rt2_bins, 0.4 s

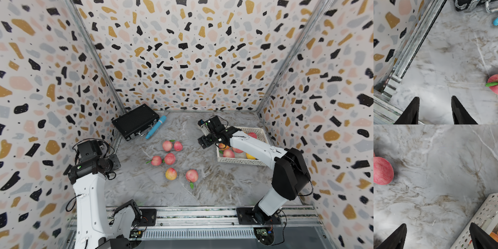R 378 -61 131, 47 26 -84, 58 -81 7, 81. L 199 421 175, 42 24 -87, 51 -86 1, 40. Camera -57 65 790, 64 -2 -77, -1 -100 2

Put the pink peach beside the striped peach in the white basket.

0 124 174 123 115 136 170 35 128 128 128 128 128 128 147
